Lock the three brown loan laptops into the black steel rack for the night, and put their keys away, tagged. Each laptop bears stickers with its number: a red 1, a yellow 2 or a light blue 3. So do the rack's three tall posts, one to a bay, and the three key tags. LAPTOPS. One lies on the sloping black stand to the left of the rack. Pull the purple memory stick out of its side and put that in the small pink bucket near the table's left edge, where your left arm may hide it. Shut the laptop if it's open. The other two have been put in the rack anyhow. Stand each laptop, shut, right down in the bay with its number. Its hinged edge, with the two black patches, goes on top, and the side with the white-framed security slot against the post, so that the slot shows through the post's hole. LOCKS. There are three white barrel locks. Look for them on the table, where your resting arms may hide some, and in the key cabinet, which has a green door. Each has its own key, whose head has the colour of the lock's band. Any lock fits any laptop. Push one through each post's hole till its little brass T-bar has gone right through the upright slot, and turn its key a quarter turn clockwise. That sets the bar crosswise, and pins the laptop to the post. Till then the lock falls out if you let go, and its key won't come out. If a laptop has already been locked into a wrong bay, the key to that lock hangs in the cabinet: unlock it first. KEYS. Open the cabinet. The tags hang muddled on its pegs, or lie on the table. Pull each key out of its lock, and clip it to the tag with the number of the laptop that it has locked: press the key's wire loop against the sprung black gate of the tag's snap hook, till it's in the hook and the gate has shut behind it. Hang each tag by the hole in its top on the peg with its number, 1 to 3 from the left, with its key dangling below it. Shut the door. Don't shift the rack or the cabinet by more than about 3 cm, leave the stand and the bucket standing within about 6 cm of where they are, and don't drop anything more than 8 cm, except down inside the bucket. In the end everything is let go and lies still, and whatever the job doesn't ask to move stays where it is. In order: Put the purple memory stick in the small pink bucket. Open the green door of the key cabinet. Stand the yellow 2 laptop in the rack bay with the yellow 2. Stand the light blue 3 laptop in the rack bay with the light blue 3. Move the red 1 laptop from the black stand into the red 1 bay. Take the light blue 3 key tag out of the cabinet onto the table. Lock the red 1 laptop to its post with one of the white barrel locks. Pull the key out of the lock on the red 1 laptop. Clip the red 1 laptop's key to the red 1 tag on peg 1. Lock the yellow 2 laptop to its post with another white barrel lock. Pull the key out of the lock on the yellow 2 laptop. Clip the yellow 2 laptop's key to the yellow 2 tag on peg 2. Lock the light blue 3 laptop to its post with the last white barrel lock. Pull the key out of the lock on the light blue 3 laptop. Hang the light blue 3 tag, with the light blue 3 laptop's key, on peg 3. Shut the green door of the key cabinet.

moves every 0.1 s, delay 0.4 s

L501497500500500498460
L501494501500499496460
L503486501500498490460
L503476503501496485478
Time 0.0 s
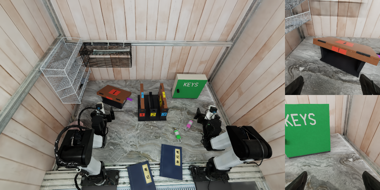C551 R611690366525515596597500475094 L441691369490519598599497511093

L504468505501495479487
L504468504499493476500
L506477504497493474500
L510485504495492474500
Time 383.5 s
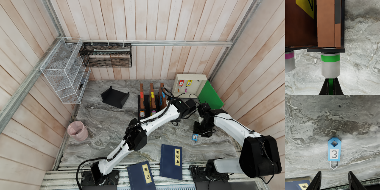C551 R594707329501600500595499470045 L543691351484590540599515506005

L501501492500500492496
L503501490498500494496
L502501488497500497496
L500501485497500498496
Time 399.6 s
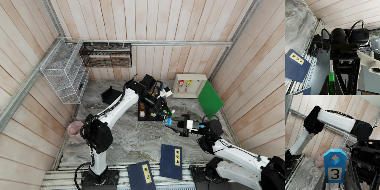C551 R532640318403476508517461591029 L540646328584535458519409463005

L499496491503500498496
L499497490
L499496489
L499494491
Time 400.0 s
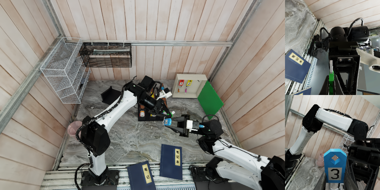C551 R531640318403476507517462591029 L539646327585534459518409462005

L499493492
L500492493
L500493494
L500492494
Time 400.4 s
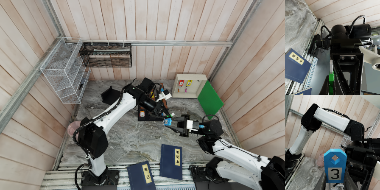C551 R531640318403476507517461591029 L539647325585535460519410461005

L500491494
L500491494
L499492494
L499494496
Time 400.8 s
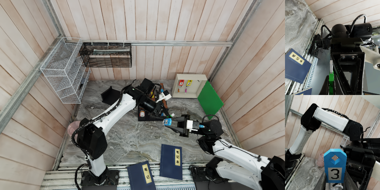C551 R531640318403476507517461591029 L539648325585535460519410461005

R500503501 L499496497
R500504501 L500497498
R500504501 L500498498
R499504500 L500498498
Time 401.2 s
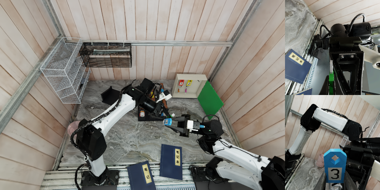C551 R532639318403475507517460590029 L539646324585535461518411459005

R499504500 L500498498
R499504500 L500498498
R500504501 L500498498
R500504501 L500498498
R500504501 L500498498
R499504500 L500498498
R499504501 L500498498
R499503501 L500498499
R500504501 L500498499
R500504501 L500498499
R500503501 L500498499
R500503501 L500498499
R500503501 L500498499
R500503501 L500498499
R500503501 L500499500
R500503501 L500501500
R500503501 L499504501
R500503501 L499506502
R500503501 L498509504
R500502501 L498511505
L497511507
L497512509
R500498501 L497513511
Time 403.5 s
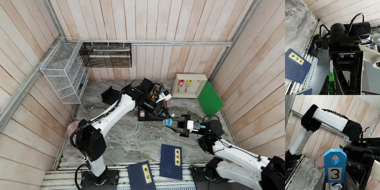C551 R531640317403475506516461591030 L539647324585535460518410459005

R501497501 L497516512
R501497500 L497518512
R501496500 L498519513498500503496
R501496500 L498520514498500503496
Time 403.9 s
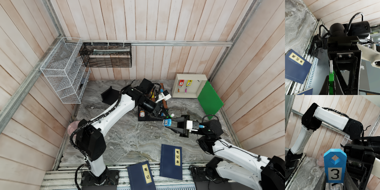C551 R531641317403477506515462591030 L538646324585534460516411458006

R501495500 L499519513499499503496
R501494500503501501490 L499518512500499503496
R501494500503501501490 L499517512500498504496
R501494500503501501490 L499517512500498504496
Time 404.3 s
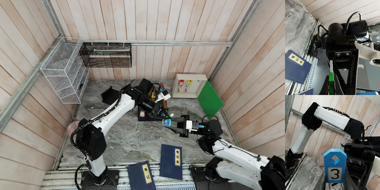C551 R531642317403477506515463592030 L538647324585532458514410459006

R501494500 L500517513500498504496
R501494500 L500517513501498504496
R501495499 L500516511501498504496
R500495499 L500512508501498503496
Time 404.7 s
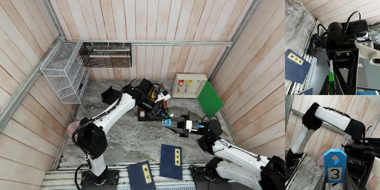C551 R531642318403477507515463592030 L537647324585531457513409460006

R499496497 L500508506502498502496
R499497496 L499506506503498502496
R499497496 L500506505502499502496
R499497496 L500505504
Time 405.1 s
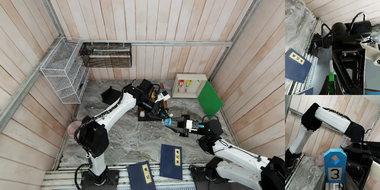C551 R532641319403477509518462591030 L537650326585532457515409461006

R499496496 L500504503
R500496497 L500503502
R500495497 L500502502
R500495497 L500502502
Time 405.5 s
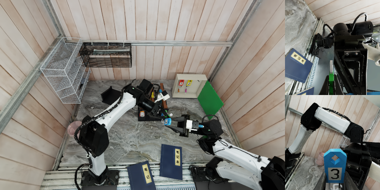C551 R532641319403477509518462591030 L537650327585533458516409461006

R500495497502498501490 L500502502
R500496497 L500503502
R500496497 L500503501
R500497497 L500504501
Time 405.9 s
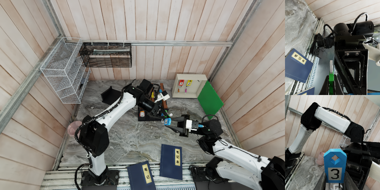C551 R532641319403477509518462591030 L537650327585533458516410460005

R500497497 L500504501
R500497497 L500503501
R500497498 L500503501
R501497498 L500503501
R501496498 L500503501
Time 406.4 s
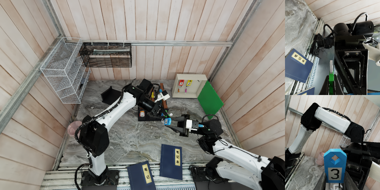C551 R532641319403477509517462591030 L537650327585533458516410460005

R501496498 L500503501
R501496498 L500503501
R501496498 L500502501501499500518
R501496498 L500502501501499500518
R501497499 L500502501501500500514
R499510504495501498490 L501493497498501498500
R497517508492502496490 L501489494498502496500
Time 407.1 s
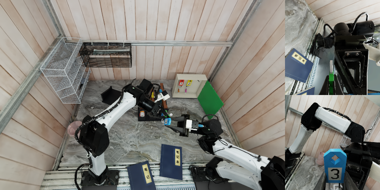C551 R532641319403477508517462591030 L537651327584534459517410460008

R497518508492502496490 L500487493498502496500
R497518508492502496490 L497486495498502496500
R497517507493502496490 L494485497498501496500
R498514506494502497490 L487484501498501497500
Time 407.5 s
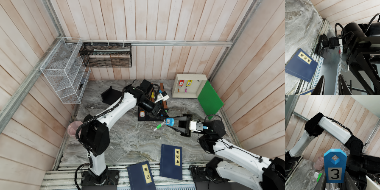C551 R532636316404472504517455588030 L537655329584538461520411458022

R499508505496502498490 L481483505
R500503503 L477482507
L475487506497502499500
L479492501496502500500
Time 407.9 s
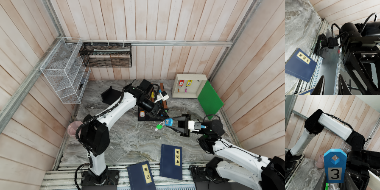C551 R532639317403475506516459590030 L536653329584536460519411459022

R501498499 L484494497495503500500
R501498499 L487496493497501501538
R501498498 L489496493498499501538
R503499502501502501490 L481499493502494504521
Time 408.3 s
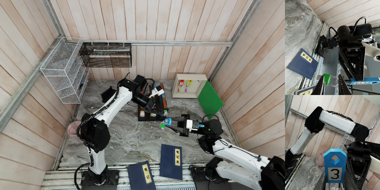C551 R531641318403477508516462591030 L529649334585536462518412457022

R506499505501504501490 L473500492506490507500
R515501516499509502490 L465498493511486509500
R523502525498513503490 L463497496514484510500
R530503533496517503490 L464502500513483511500
